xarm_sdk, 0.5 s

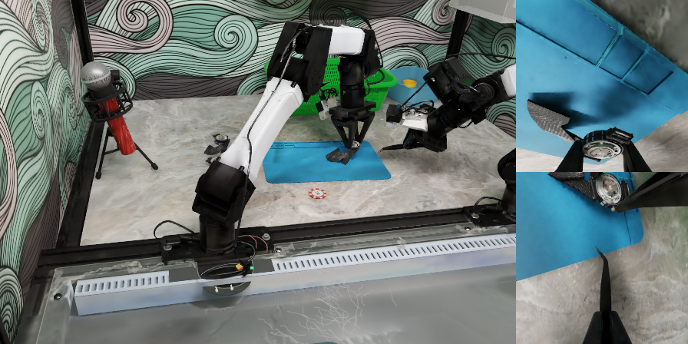R 234 -176 62, 59 26 -77, 80 -31 51, 9. L 302 -66 45, -16 -10 -98, 45 -89 1, 36. Camera -662 364 557, 84 -17 -51, -18 -98 2
right.set_servo_cartesian([234.0, -176.4, 62.0, 146.4, -23.1, 83.2])
right.set_gripper_position(77)
left.set_servo_cartesian([301.7, -66.1, 45.0, 179.3, 10.9, 26.8])
left.set_gripper_position(322)

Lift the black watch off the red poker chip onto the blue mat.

right.set_servo_cartesian([227.3, -136.5, 92.6, 124.7, 9.2, 96.2])
right.set_gripper_position(0)
left.set_servo_cartesian([299.8, -65.2, 29.0, 180.7, 12.0, 27.8])
left.set_gripper_position(283)
